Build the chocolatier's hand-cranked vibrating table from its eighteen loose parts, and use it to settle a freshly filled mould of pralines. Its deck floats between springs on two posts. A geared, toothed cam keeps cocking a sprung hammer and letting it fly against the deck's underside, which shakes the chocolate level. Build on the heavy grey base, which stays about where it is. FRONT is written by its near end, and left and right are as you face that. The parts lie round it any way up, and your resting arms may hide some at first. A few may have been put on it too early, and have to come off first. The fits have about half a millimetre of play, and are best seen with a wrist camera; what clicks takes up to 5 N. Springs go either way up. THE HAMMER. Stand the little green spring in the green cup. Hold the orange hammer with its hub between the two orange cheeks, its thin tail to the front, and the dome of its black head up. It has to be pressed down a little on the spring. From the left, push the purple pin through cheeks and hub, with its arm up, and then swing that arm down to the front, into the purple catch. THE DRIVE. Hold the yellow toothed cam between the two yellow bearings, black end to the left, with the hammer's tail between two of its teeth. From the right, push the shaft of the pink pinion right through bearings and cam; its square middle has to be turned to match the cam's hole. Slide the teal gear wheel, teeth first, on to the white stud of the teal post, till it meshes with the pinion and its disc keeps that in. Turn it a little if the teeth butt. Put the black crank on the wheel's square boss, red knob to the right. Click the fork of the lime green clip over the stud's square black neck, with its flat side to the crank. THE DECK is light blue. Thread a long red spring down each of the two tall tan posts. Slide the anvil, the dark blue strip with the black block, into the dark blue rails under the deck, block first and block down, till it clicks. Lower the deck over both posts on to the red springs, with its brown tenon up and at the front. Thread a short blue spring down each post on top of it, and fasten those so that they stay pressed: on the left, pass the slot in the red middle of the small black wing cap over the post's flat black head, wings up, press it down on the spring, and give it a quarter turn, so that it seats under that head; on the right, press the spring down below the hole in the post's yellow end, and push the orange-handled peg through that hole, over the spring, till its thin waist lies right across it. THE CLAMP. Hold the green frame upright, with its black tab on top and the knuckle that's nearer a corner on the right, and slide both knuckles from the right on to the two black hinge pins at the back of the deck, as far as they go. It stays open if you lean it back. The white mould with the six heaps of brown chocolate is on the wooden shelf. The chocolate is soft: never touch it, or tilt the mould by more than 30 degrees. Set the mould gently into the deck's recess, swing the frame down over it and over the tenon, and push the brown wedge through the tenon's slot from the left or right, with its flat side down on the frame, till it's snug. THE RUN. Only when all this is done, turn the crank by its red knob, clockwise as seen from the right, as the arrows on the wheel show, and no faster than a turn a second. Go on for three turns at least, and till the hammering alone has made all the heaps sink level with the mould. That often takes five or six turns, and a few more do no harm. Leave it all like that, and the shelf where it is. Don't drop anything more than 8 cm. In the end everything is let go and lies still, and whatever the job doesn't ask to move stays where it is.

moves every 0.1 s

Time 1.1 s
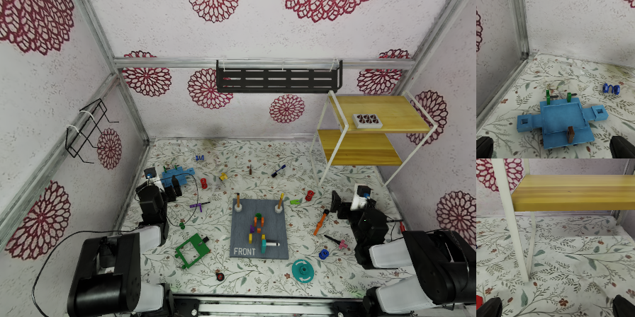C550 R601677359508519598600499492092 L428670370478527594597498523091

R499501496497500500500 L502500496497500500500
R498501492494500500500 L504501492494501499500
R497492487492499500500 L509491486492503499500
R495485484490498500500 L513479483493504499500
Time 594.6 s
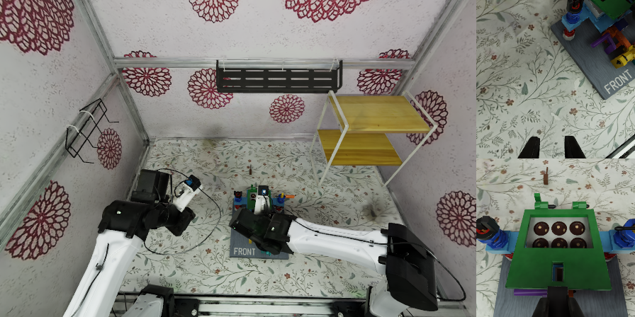C550 R519673338501568573600503496016 L465652325532585542578501438019

R501495500494500500500
R501498500497500500500
hold
hold
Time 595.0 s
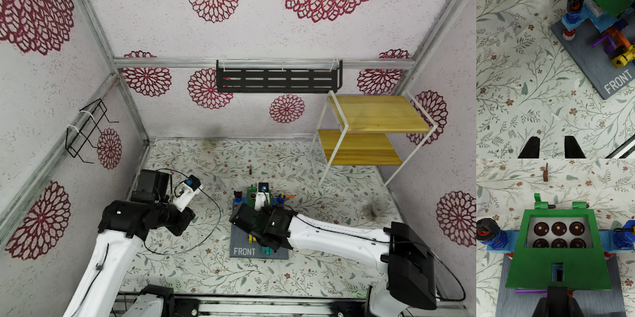C550 R519672338501571571600503496016 L465652325532585542578501438019

hold
R501502498
R500505497
R500506497501500500500
R500509496502500500500
R499512495
R500512495
R500514495502500500500
R500516495502500500500
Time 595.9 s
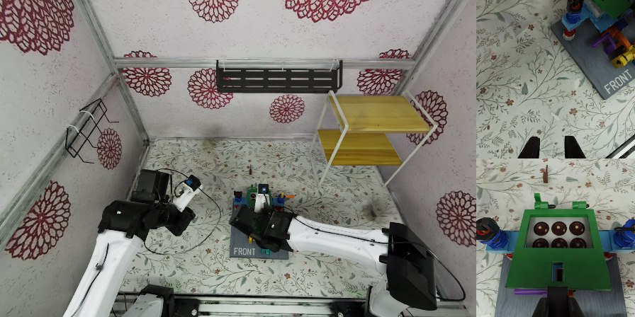C550 R519673338501569572600503496016 L465652325532585542578501438019

R500515495
R500516495502500500500
R500518495
R500518495
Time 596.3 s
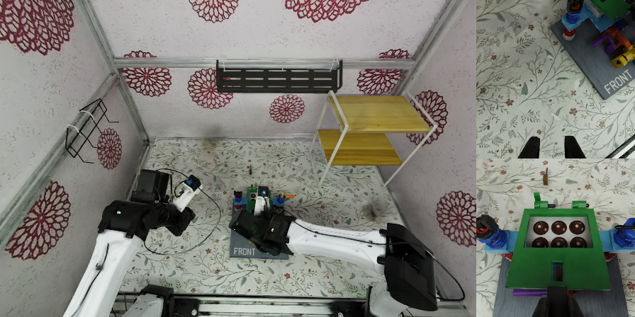C550 R519674338501567574600503496016 L465652325532585542578501438019

R500518495501500500500
R500519495
R500520495
R500521496
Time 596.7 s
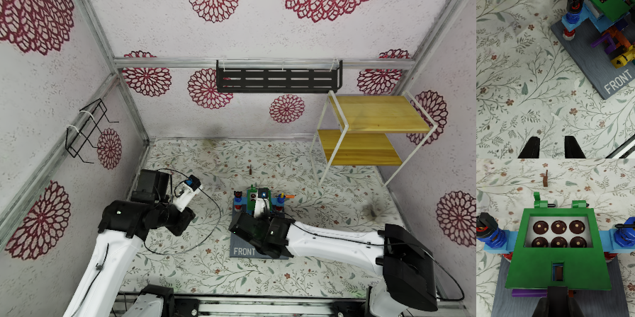C550 R519674338502565576600502496016 L465652325532585542578501438019

R500500500500500500500
hold
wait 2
R502498501498500500500
R504495502495500500500
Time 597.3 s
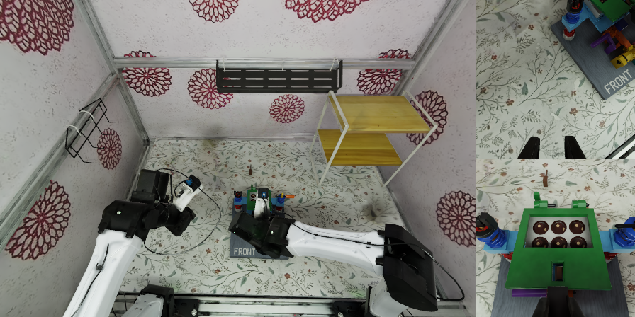C550 R519674338502566575600502496016 L465652325532585542578501438019

R504493502493500501500
R505491501492500501500
R505493501494500501500
R505496500497500500500
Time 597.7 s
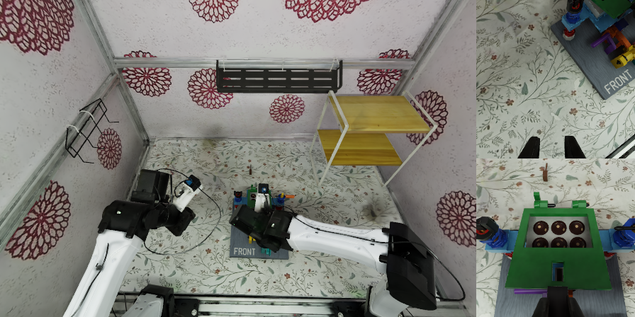C550 R519672338501570571600503496016 L465652325532585542578501438019

R505497500
R505498500
R505498500
R505498500
R505498500
R505498500
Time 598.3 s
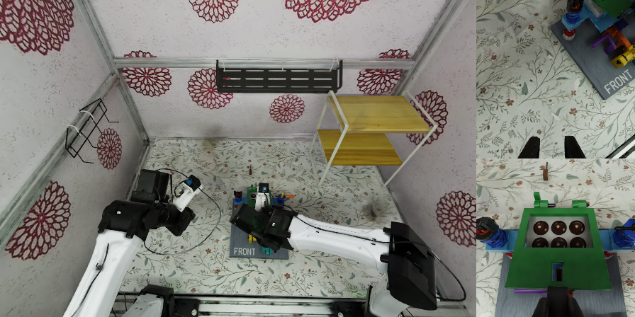C550 R519672338500571570600504496016 L465652325532585542578501438019

R505498500
R504499499
R504500499
R503500499
R503501499
R503501499
R503501499
R503501499
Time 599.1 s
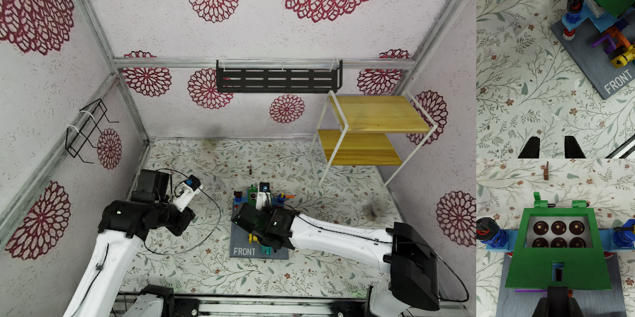C550 R519672338499572570600504496016 L465652325532585542578501438019

R503501500
R503501500
R503501500
R503501500
R503501500
R503501500
R502501500
R502501500
R502501500
R502503498
R501506497501500499500
R501506497
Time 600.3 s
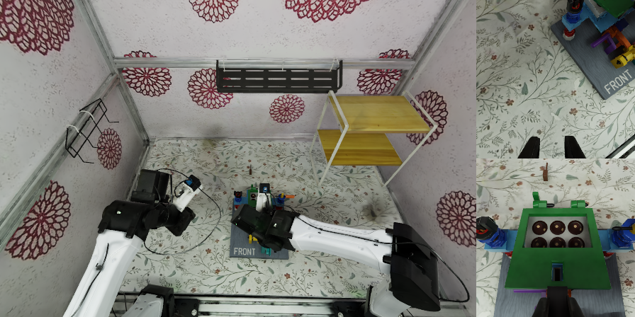C550 R520672338500570571600504496016 L465652325532585542578501438019

R500508497501500499500
R500510496
R500509496
R500511496500500500500
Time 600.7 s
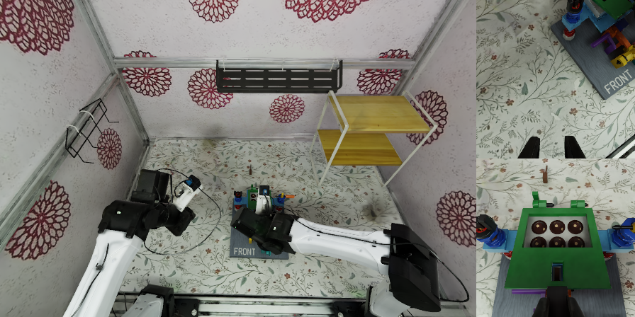C550 R520673338500568573600503496016 L465652325532585542578501438019

R500513496
R500513496
R500514496499500500500
R500515496
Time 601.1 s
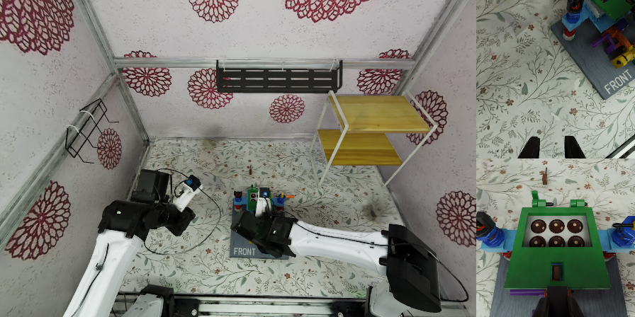C550 R520674338501566575600503496016 L465652325532585542578501438019

R500515496
R499515496498500500500
R499516496
R500517496
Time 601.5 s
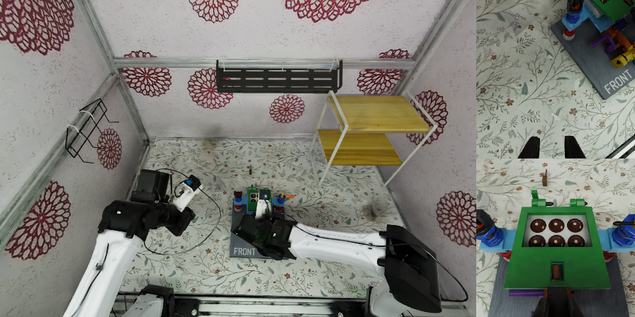C550 R520675338501564577600503496016 L465652325532585542578501438019

R500518496
R499519496497500500500
R499520497497500499500
R499520497497500499500
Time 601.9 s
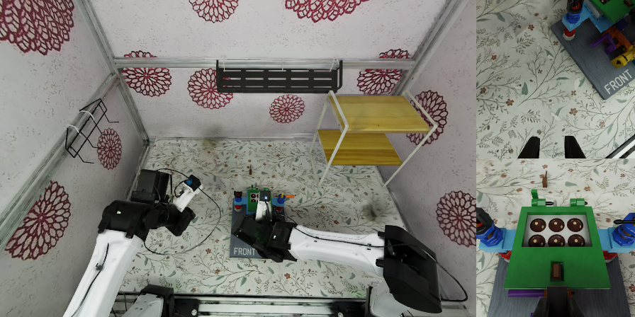C550 R520676337500563578600504496016 L465652325532585542578501438019

R499521497496500499500
R499520497496500499500
R499520497495500499500
R499519497495500499500
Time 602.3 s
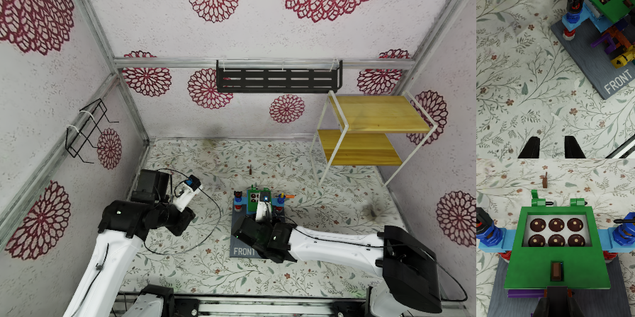C550 R520676337500562578600504496016 L465652325532585542578501438019

R499519497495500499500
R499519497495500499500
R499518497495499499500
R500514497496499499500
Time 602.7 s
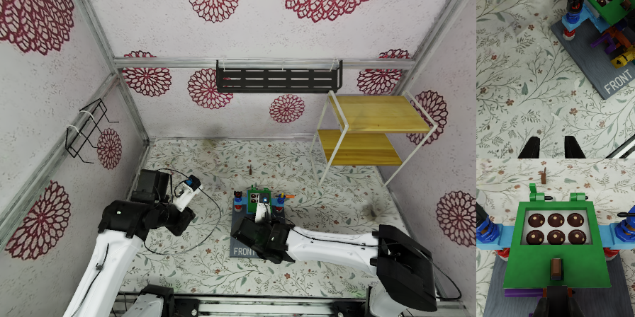C550 R520679337501563578600503496016 L465652325532585542578501438019

R500509498496499500500
R500505498
R500503499
R500502499
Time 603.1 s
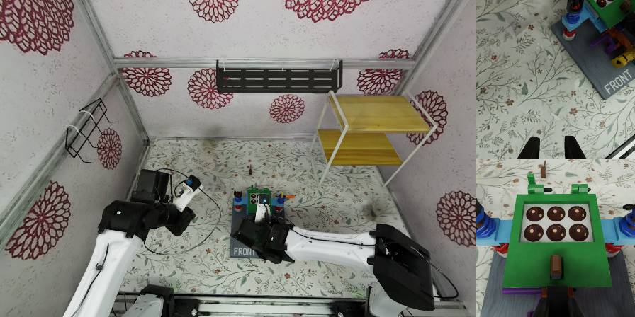C550 R520681337501565576600503496016 L465652325532585542578501438019

hold
hold
hold
R501500501500500499514
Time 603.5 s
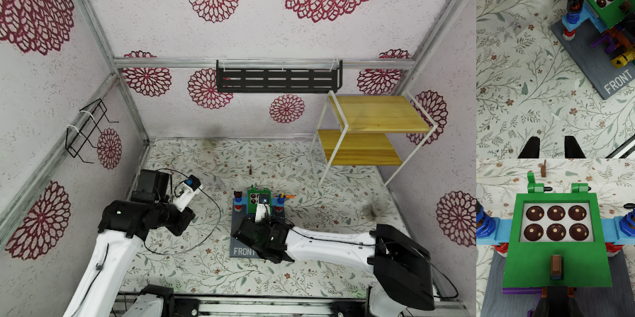C550 R520681337500566575600504496019 L465652325532585542578501438019

R502500502500501500509
R503497504502502499500
R504494506504502499500
R503494506504502499500
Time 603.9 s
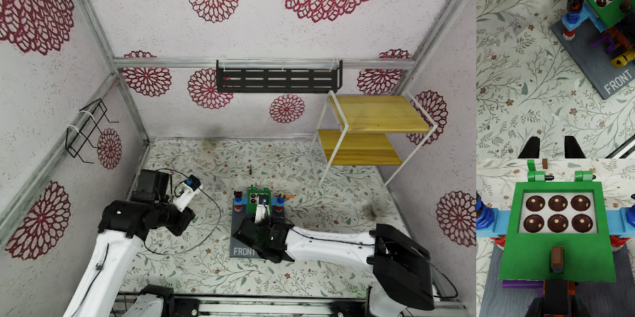C550 R519682336500568574600504497025 L465652325532585542578501438019

R503494506504502499500
R503494506504502499500
R503494506504502499500
R503494505504502499500
R502495505504502499500
R502495505504502499500
R502495505503502499500
R501495504503501500500
R500495503
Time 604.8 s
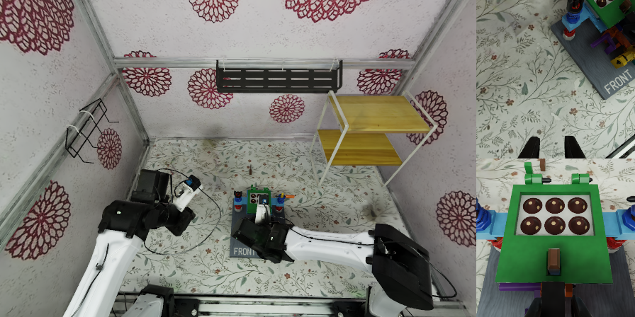C550 R520682336501567575600503496025 L465652325532585542578501438019

R499495502
R499496502
R498496501
R498497501
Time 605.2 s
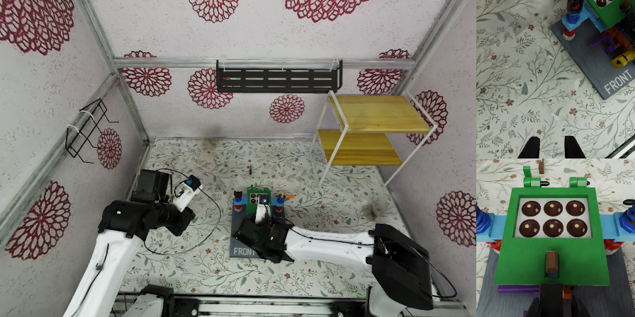C550 R520682337502566575600502496025 L465652325532585542578501438019

R498497501
R498497501
R499498500
R499498500
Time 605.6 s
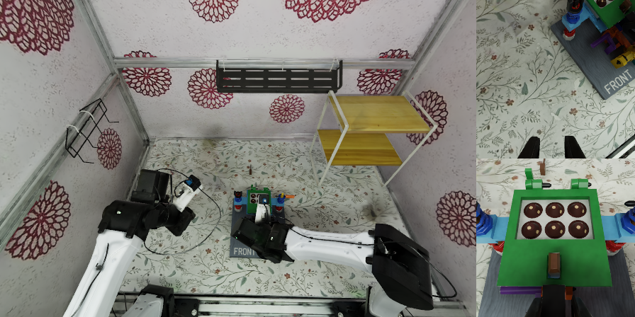C550 R520682337501566576600503496025 L465652325532585542578501438019

hold
hold
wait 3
R499494494 L505498514502497501510
R499490488 L511497528503494501510
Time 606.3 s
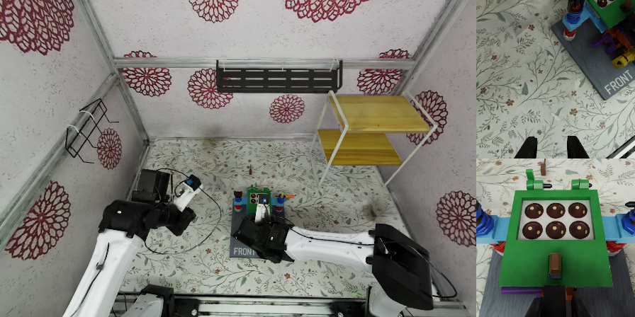C550 R520681337501565576600503496025 L466652326532585542578502438025

R500490489 L510496529504494501506
R500488487 L512494536505491501500
R500486487 L515492539505489500500
R500485487 L519491542505489499500
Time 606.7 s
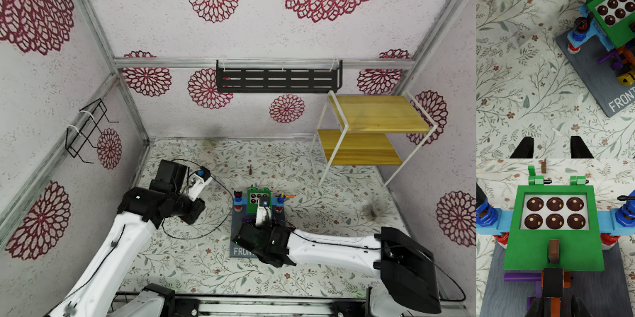C550 R520679333501566575600502497025 L472653335529585544581503441028

R499485489 L520494544504487499500
R500486491 L520495544504486499500
R501488493 L521495544504486498500
R500491495 L521498545503486498500
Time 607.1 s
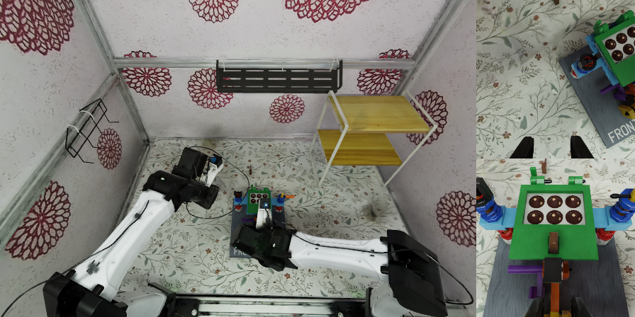C550 R520677331501566575600502497025 L480654346525585546586502449028

R499492497 L521501545503486499500
R498492498 L521502543503487499500
R498493498 L521504542503487499500
R498492498 L521504542503487499500
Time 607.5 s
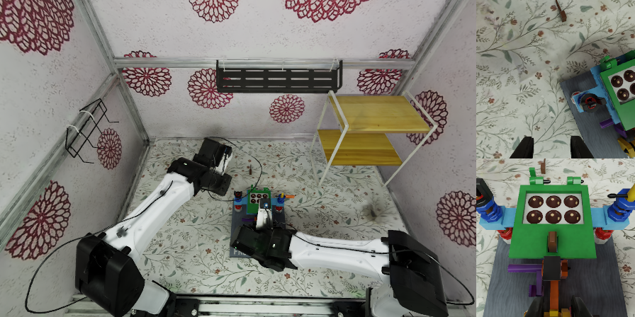C550 R520676330501566575600502496025 L488657358520586547591502458028

R498494499 L521504542503487499500
R499496500 L521507542503488499500
L520509542502488499500
L520510540502488499500
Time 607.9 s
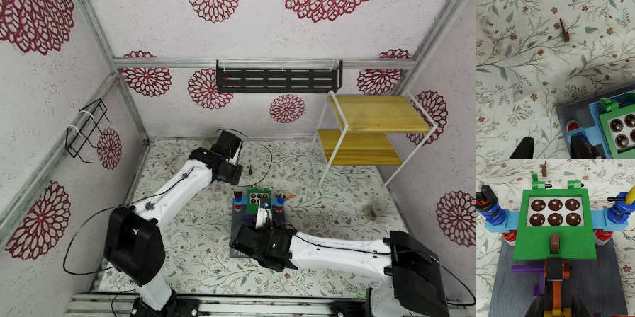C550 R520675330501565576600503496025 L496661370516586549594501466028

L520515539503489499500
L519519536503489499500
L517521535503490500500
L516525534503490500500
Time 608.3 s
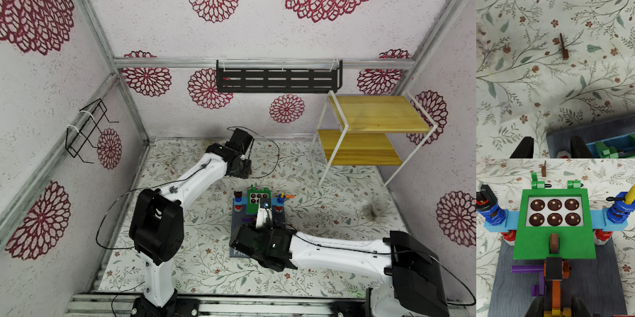C550 R520675330501565576600503496025 L502668379513586550596500474028

L515528532503491500500
L515530530502491500500
L515532530502491500500
L515533530502491500500
